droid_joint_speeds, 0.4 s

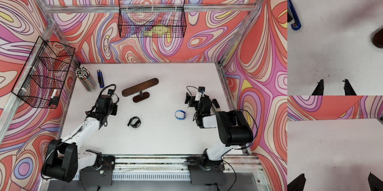R joints 3 99 25 53 2 3, 411 -293 77, 93 0 -36, -2 -100 -4, 93. L joints -14 74 34 -7 -7 2, 334 240 90, 68 -5 -73, -18 -98 -10, 29. Camera -83 19 938, 49 2 -87, 0 -100 -2

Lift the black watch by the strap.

[0.00, 0.00, 0.00, 0.00, 0.00, 0.00, 0.00, -0.29, 0.07, 0.30, -0.61, 0.07, -0.13, 0.69]
